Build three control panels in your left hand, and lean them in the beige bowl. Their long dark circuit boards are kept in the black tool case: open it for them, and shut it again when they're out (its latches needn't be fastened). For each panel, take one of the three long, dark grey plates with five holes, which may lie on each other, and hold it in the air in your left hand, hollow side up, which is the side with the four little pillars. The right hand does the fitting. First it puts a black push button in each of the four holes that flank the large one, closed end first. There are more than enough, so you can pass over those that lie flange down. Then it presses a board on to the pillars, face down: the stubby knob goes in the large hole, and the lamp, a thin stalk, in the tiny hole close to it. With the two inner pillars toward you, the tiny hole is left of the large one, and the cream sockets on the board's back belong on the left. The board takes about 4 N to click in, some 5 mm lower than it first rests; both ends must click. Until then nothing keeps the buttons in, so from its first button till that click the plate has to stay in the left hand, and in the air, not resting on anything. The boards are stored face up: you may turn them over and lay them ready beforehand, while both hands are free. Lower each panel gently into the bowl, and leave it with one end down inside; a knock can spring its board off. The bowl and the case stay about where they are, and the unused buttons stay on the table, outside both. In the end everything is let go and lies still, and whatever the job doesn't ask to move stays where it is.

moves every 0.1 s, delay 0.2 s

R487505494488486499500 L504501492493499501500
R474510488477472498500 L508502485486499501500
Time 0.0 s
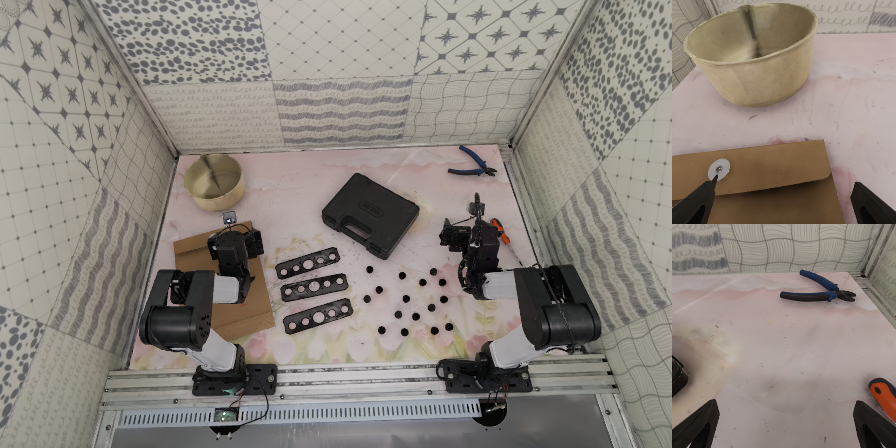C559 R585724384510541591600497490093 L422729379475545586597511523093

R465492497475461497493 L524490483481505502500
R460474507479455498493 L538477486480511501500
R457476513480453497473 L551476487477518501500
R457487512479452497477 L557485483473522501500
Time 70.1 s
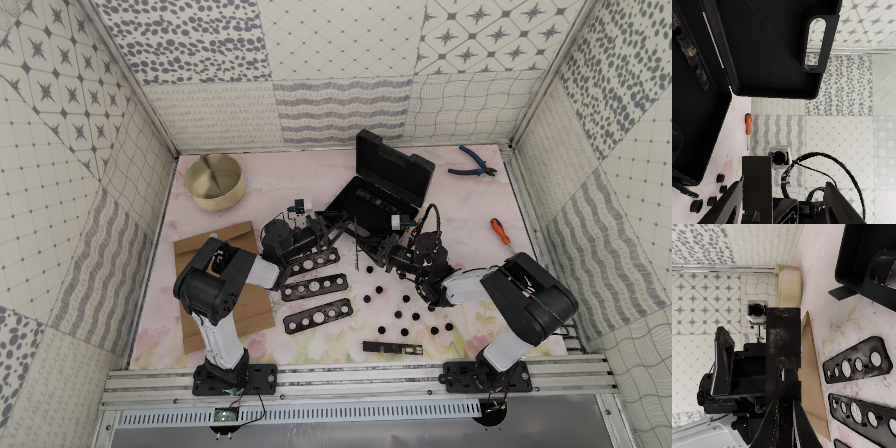C559 R510710362414518548516598493010 L502705373587501549500400502056

R499484501503501505490
R499485501503500504490
R499487500503500503490
R499489500503500502490
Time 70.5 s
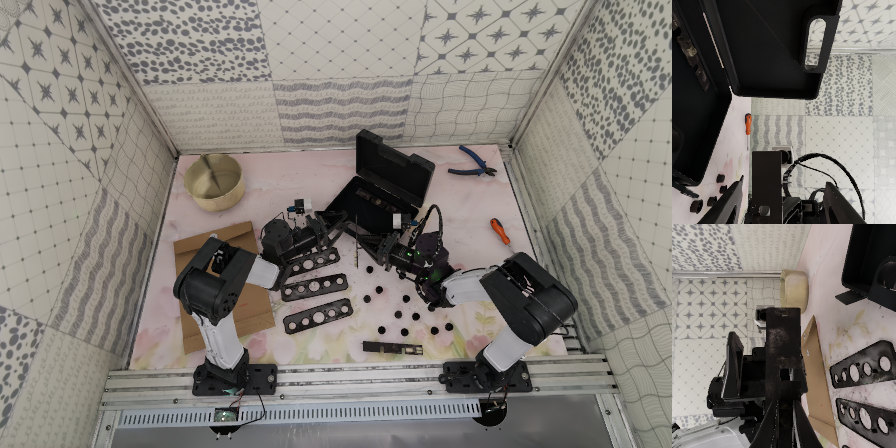C559 R510708362415515550513599493010 L502705373587501549500400502056

R499491500502500502490
R499492500
R500493500
R500495500
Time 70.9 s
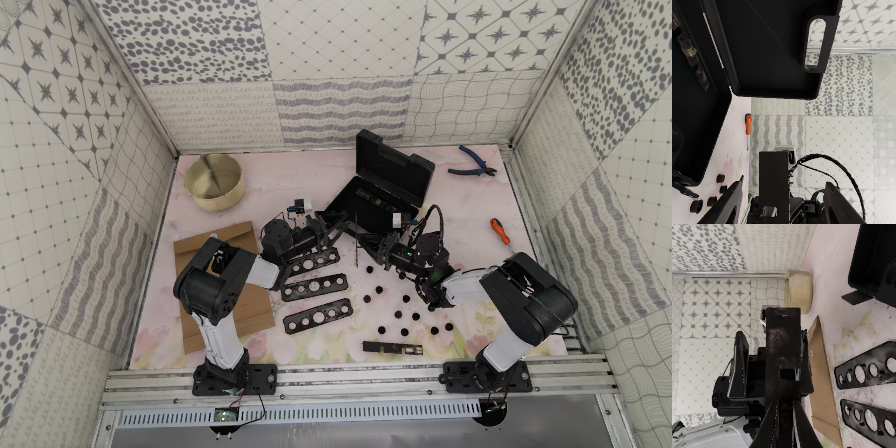C559 R509707362415513550512599494010 L502705374587501549500400502056

R500497500
hold
hold
hold
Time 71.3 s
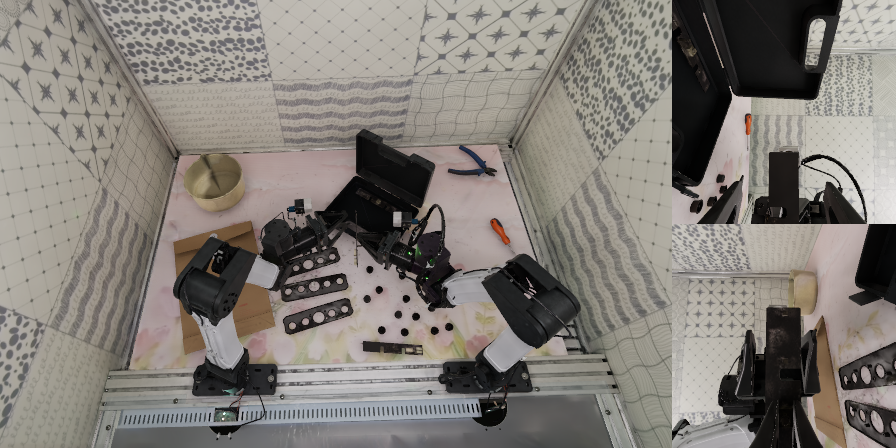C559 R510705362415511551511599496010 L502705374587501549500400502056

L506503502499498502500
L513504504498497503500
L521502502499498503500
L527500498500501502500
L519501497
L510502498
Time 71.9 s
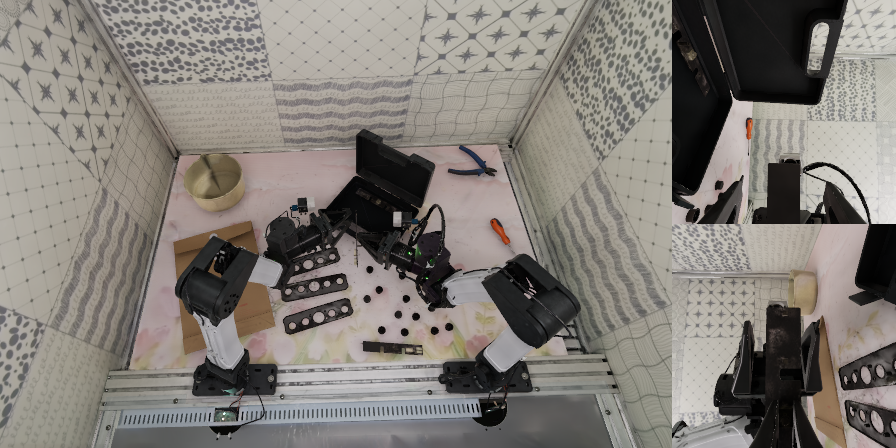C559 R510705362415511551511599496010 L505705375586503551501400503056

L503502499
L503501498
L503501498
L504501497
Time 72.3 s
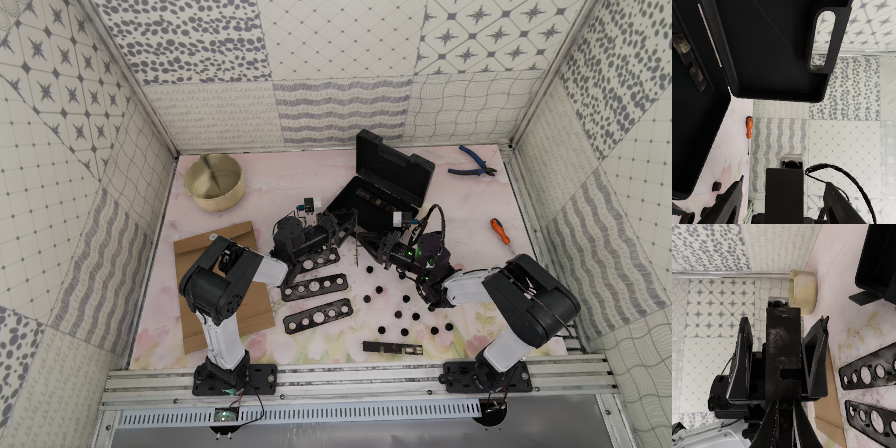C559 R510705362415511551511599496010 L508706375586504551502400504056

L504500497501501500460
L503500498501501500460
L501499499501500500477
L500500500501500500492
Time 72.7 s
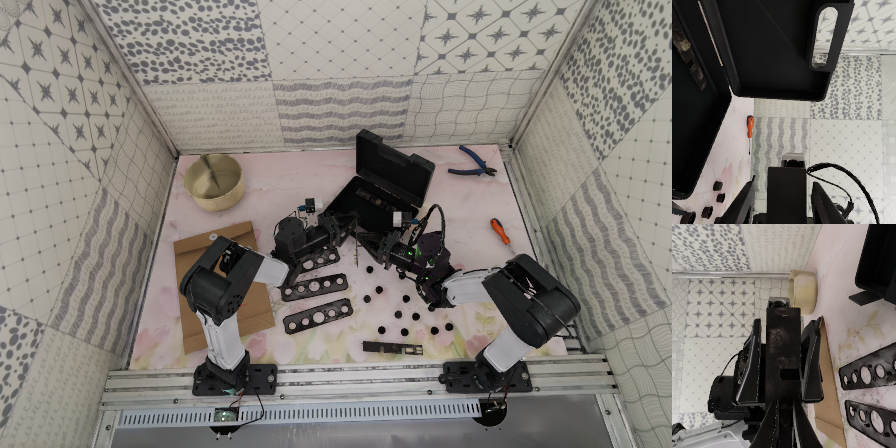C559 R510705362415512551511599495010 L509706374586504551503400503032

L500500500501500500492
L500500500501500500492
hold
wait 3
R499499500501500500515
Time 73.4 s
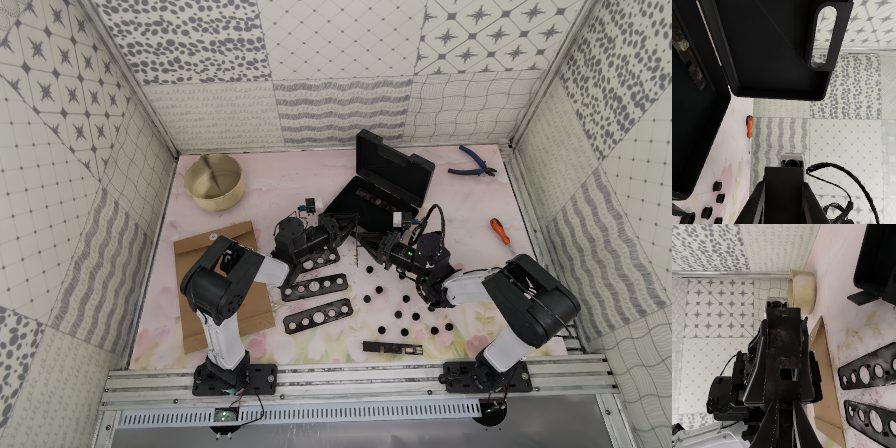C559 R510706362415512551511599495010 L509706374586503551502400503024

R499499500501500500515
R499499500500500500513
hold
L500498499
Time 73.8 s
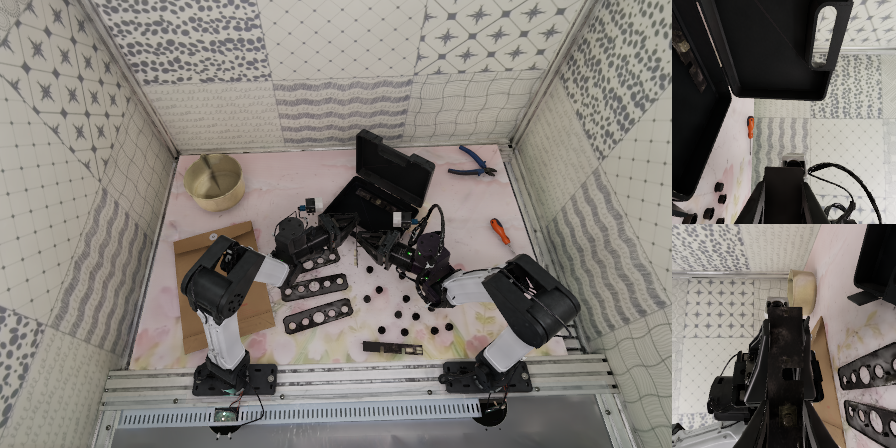C559 R509706362415512551511599495024 L509706375586504551503400502024

L500498499
R510510490500495494500 L500498499
R520520479500491488500 L500498499
R524528486505485476500 L496501495500501501490
R524538497508480465500 L491503491500502502490
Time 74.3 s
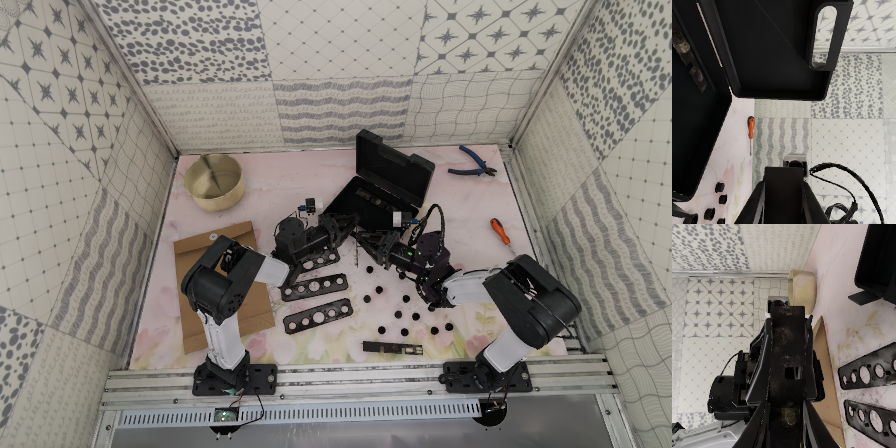C559 R510705362414512550512599497024 L509706375586504551503400502024

R518538512511478460500 L487513480503505511490
R515533518513477459500 L484520471507507519490
R514532518513477459500 L489524461513512530490
R516539517511478458500 L494531455517516538490
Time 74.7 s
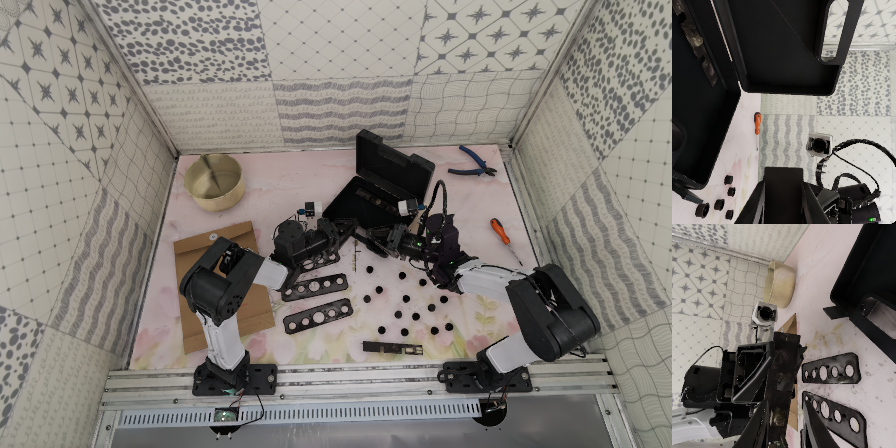C559 R516706367414529542538591513024 L508709371587508549508400502024

R517542518510479457500 L499534452518518542490
R520540520510480457500 L501539449518519544490
R521538524511481457500 L498541451518518545490
R522537526512481457500 L495539455518516546490
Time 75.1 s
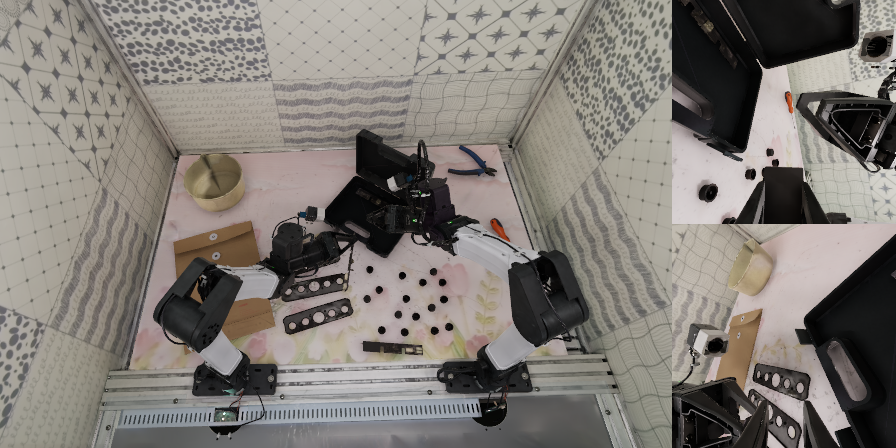C559 R518707379424554536565563543024 L508713357587530538540411477024

R523539528512482456500 L493534459520515545490
R523541529512482456500 L494526462521514544490
R522542530512483456500 L493522465522514544490
R521543530512483457500 L492520468523513543490
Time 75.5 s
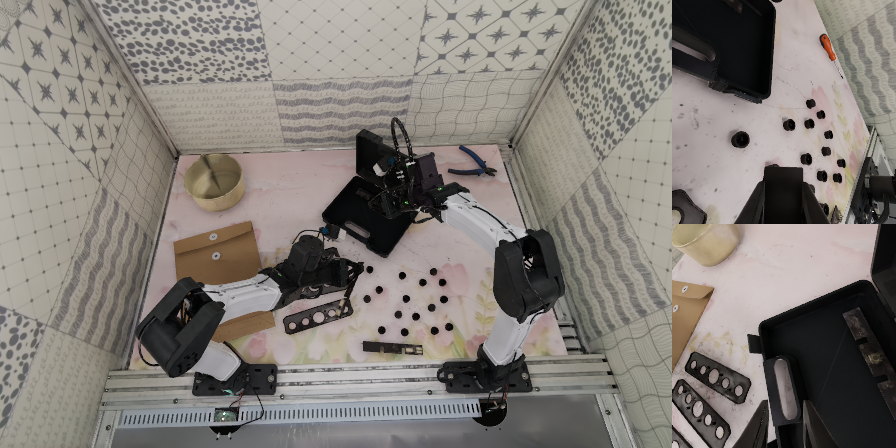C559 R521709391440571538573530561024 L510721344578553531562435455024

R517543529511483458500 L494517469523513541490
R516542530511484459500 L496515469523513539490
R511538523507487469500 L502517473520511532490
R506534515503491478500 L505522477516509525490
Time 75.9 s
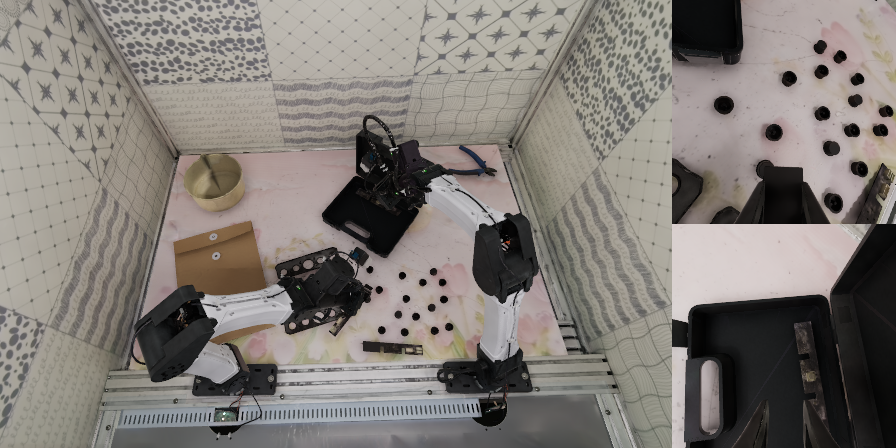C559 R523715404463582545567490574024 L514725330561572532568473432024

R506528505499495486500 L497527488509505518490
R506523501497498492500 L493524496504501511490
R505520497496499495500 L493513503502499505490
R505520496495499496500 L493508504501498503490
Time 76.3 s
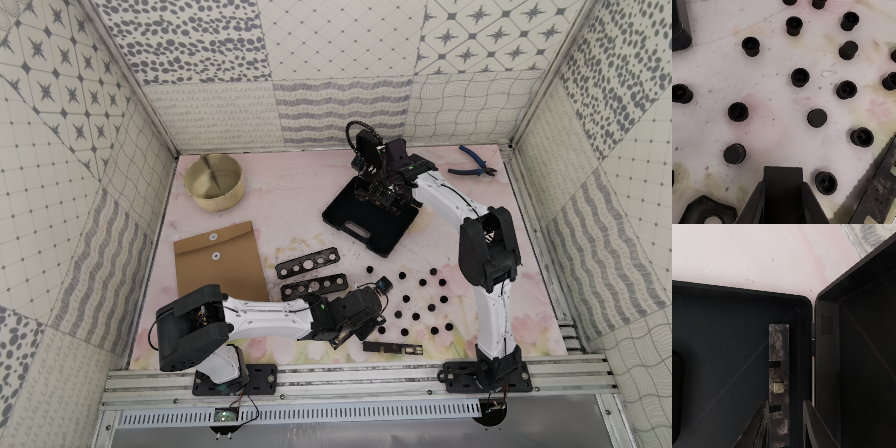C559 R524720410475583549556471578024 L518731320550580535561497421024

R504520496495500497500 L493506504501499503490
R504520496494500497500 L492507503501499503490
R503518496495500498500 L492507503501499504490
R503514496496500498500 L492507502500499504490
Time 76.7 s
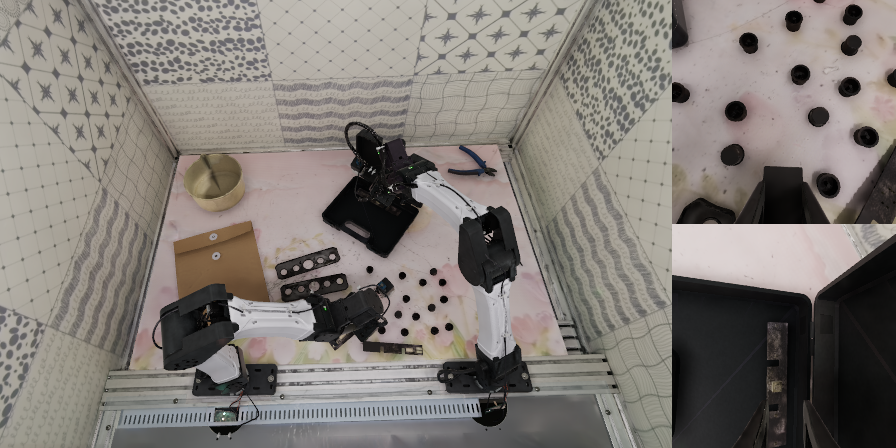C559 R524721410476584549555470578024 L518732321549580535561498421024

R502506497 L492506502500499503490
R502502499 L493505502500499503490
R502501499 L494504501
L497502501
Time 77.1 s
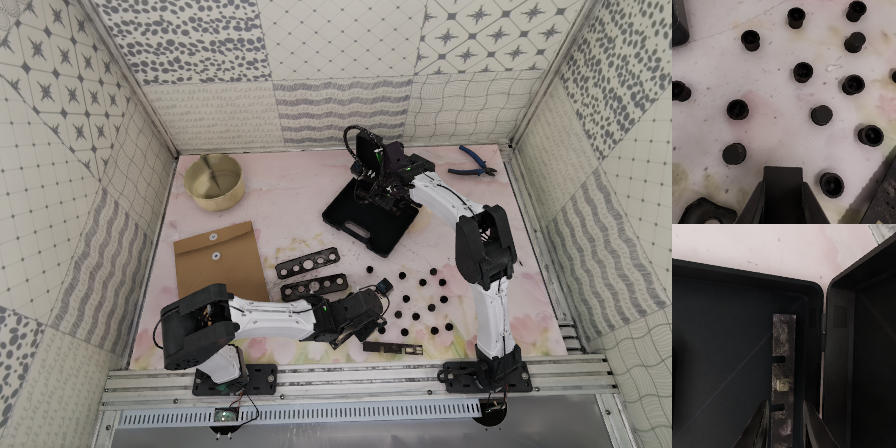C559 R525724409478586546554472579024 L517733321548580536561499421024

L498501500
hold
hold
hold
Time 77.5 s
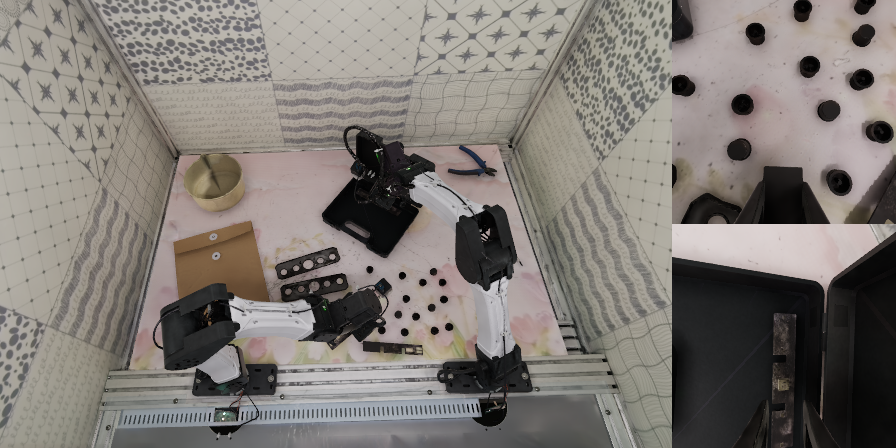C559 R525724409478586546554472579024 L516733321547581536561500421024

hold
hold
R501506504500500501494 L503504501500500498490
R502512509501499502494 L505508501501500497490
R503521511 L504514501
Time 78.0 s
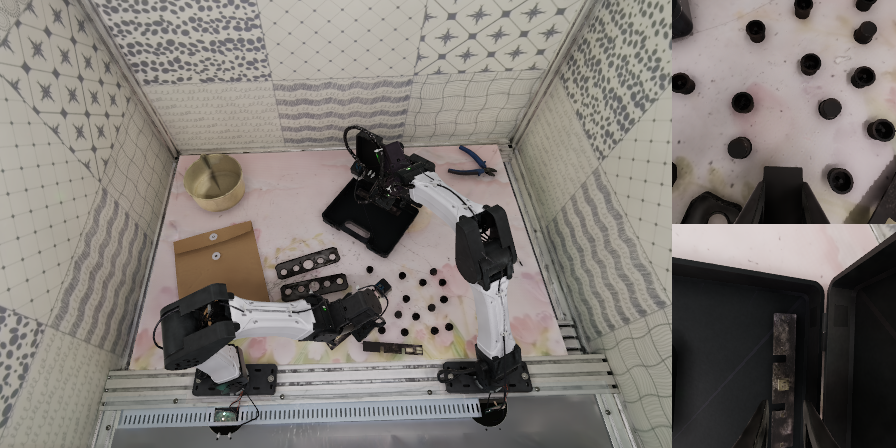C559 R525724409478586546554472579023 L516734321546581536561500421024

R505530513 L503516500500500498490
R504530509 L503509500
R500526506500500502500 L504503501500500498490
R497517503 L505499501
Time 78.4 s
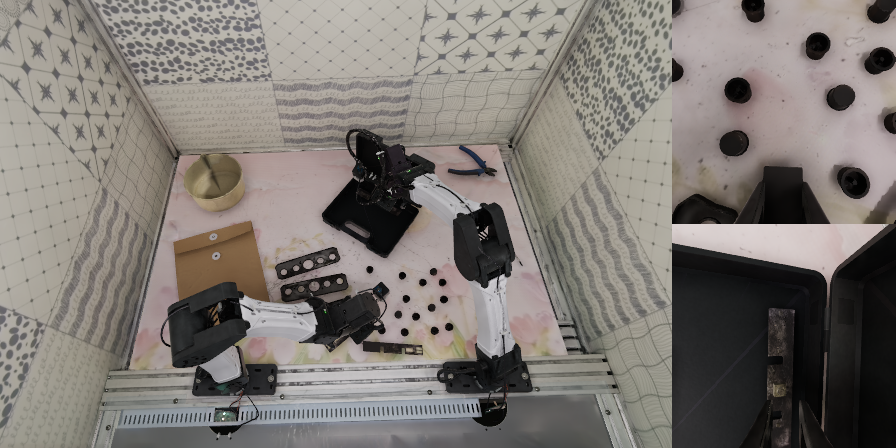C559 R526731411479587545554472579019 L514739321545582536561501421024

R496512502501499502500 L505498501
R496508502 L505498501
R496505502 L505498501501500497490
R496503502 L505498501501500497517
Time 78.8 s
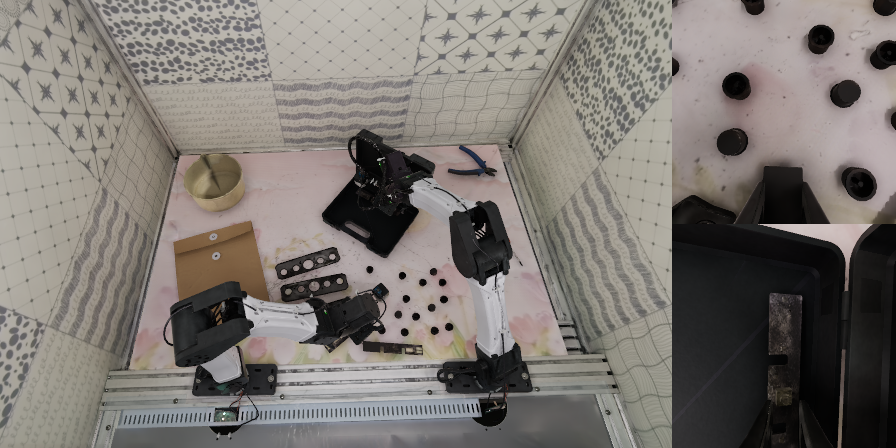C559 R528736411479587545554472579019 L514740321544582536562501421024

R496503502 L505498501501500497517
R496504501 L504499500500500498513
R497504501 L502499500
R497504501
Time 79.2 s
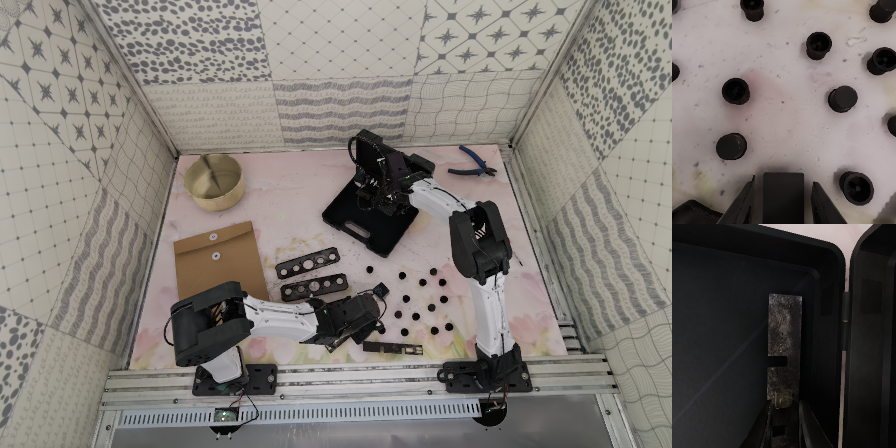C559 R527736411479587545554472579019 L515740321546581536562500421039

R498503500
R498501500 L502494500500500498500
L503488500501500496500
L505479501502500493500
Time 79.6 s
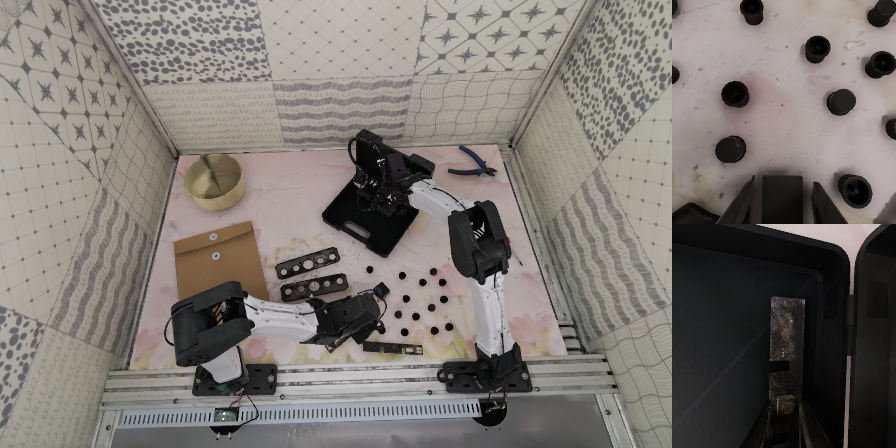C559 R527738411478587545554473580019 L515740321546581536562500421040

L506470502503500491500
L507462503504500488500
L507460503504500488500
L505471501503500491500
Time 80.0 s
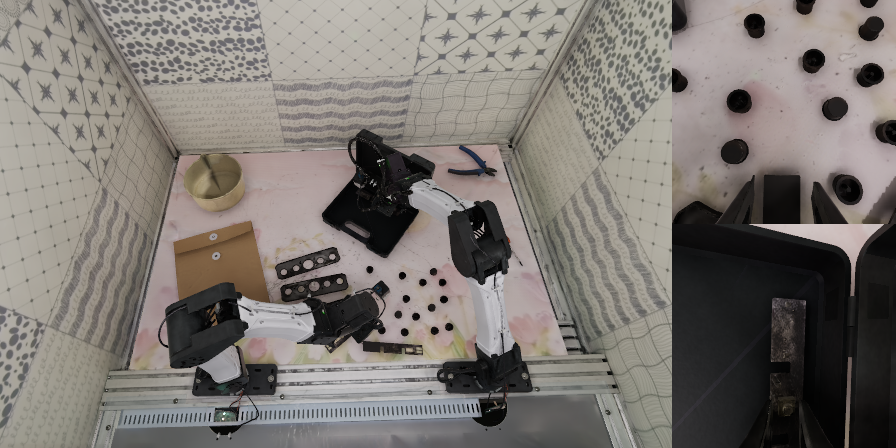C559 R527737411477586545554473580019 L516736322550578538562499421040

L503482501502500495500
L502491500
L501493500
L501493500
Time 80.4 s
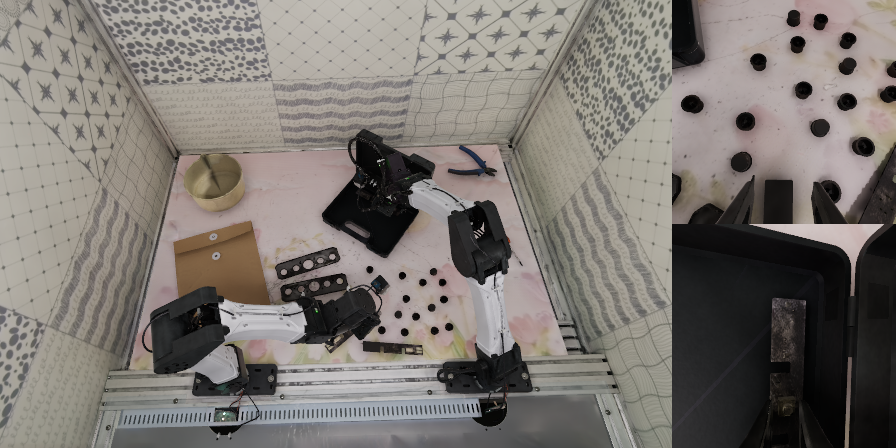C559 R527737411477586545554473580019 L518729322555573540562496421040

L501493500
L501493501
L501494501
L500496501
L500498500
hold
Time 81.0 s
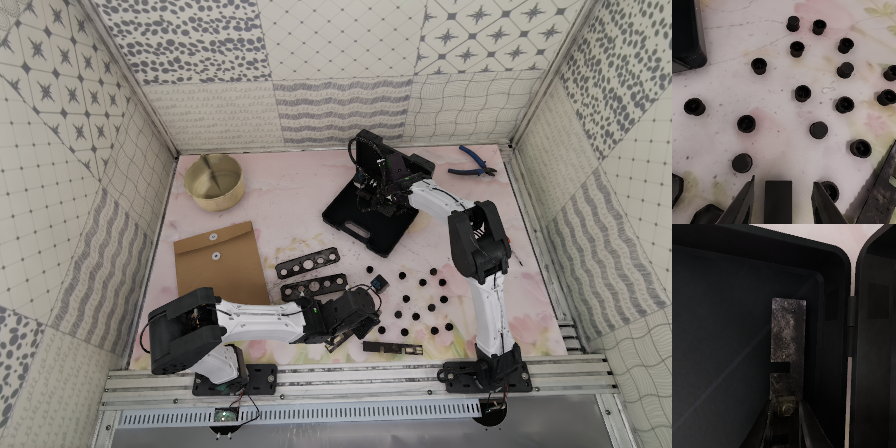C559 R527738411477586545554473580019 L518727322556572540562495421040

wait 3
R501503501
R502507502
R502507502
R501507501
R502506501
R502505501
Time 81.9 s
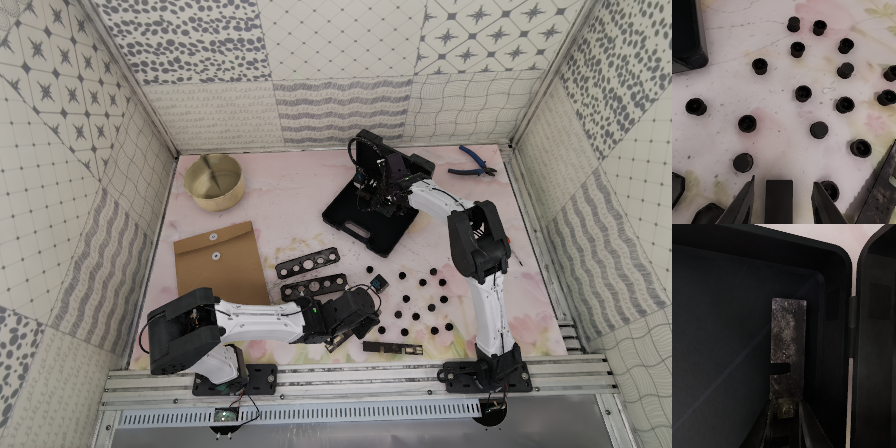C559 R526738411477586545554473580019 L518727322556572540562496421040

R501505501
R501505501
R501505501
R501504501
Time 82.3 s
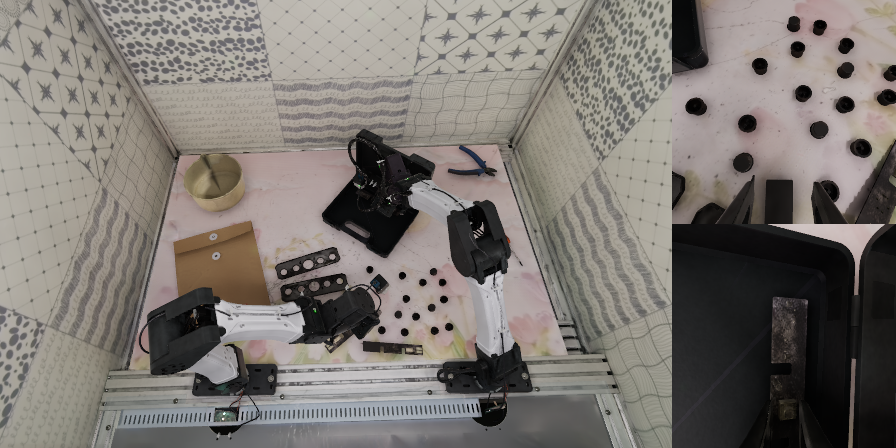C559 R527739411477586545554473580019 L518727322556572540562496421040

R501503500500501499481
R501504499499501499481
R502503499499501499489
R502503499499501499489
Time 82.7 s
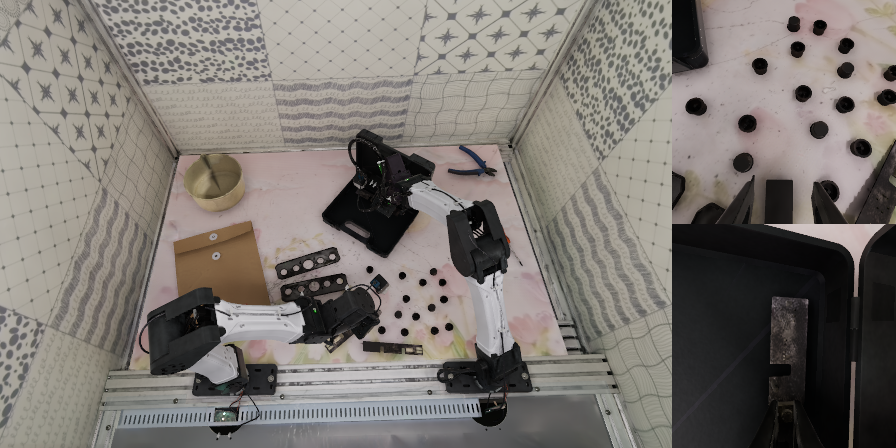C559 R526739412477586546554472580011 L518727322556572540562496421040

R502503499499501499489
R502503499
R502503499
R501503498
R501503498
R501503499
R501503498
R501502498
R501503498
R501502499
R501502499
R501502499
R500500499
R500498500500500500490
R499493498
R499487496
R498477492
R498467488
R500459483498501500490
R499451479496501500490
R489435476497502508490 L504492501493499489500
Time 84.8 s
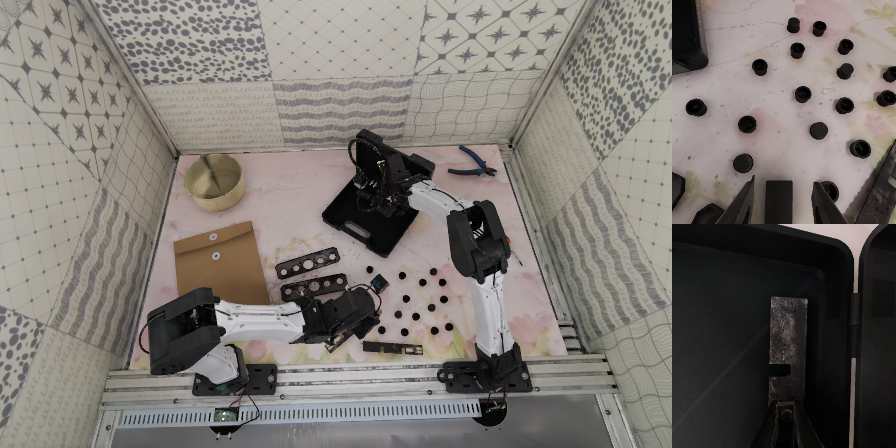C559 R527739411478587544555473579011 L518727322556572540562496421040

R480419475498504516490 L507484502486497478500
R468410469498508529490 L503476508479494468500
R460408464496511539490 L497476511474492463500
R460420463493512545490 L493477514472491462506
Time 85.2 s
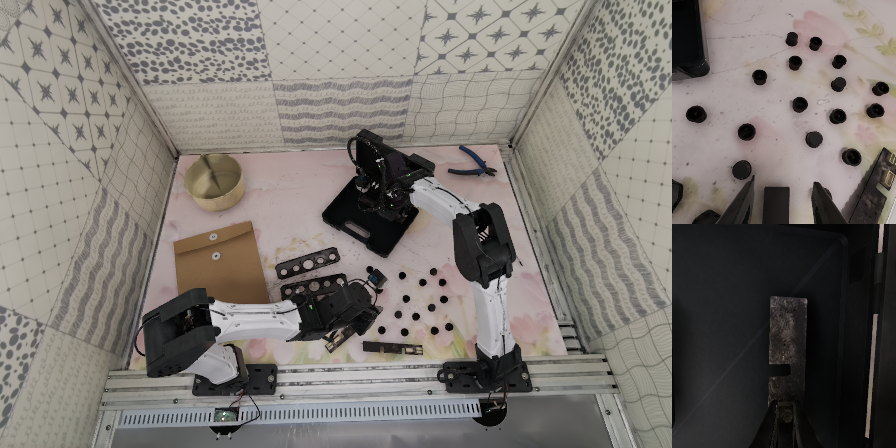C559 R528733402480592535559483579011 L518724324563568538563485423040

R463435465489511547490 L493475514472491460506
R467446473488511548490 L493473514473492460500
R469447479489512548490 L491471514474492459500
R474442484491513549490 L490468515475492458511
